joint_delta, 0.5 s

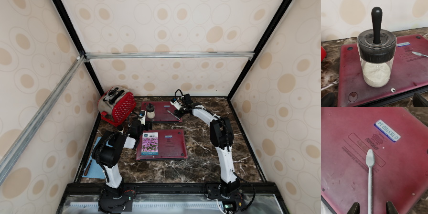R joints 22 133 107 -31 -13 -20, 523 -62 63, 41 40 -82, 70 -72 0, 34. L joints -17 105 37 51 -2 -1, 446 169 99, 92 -26 -30, -27 -96 0, 93. Camera -105 66 907, 63 0 -77, 0 -100 0

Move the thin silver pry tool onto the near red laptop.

R502505502498498500499 L498503504496500500501
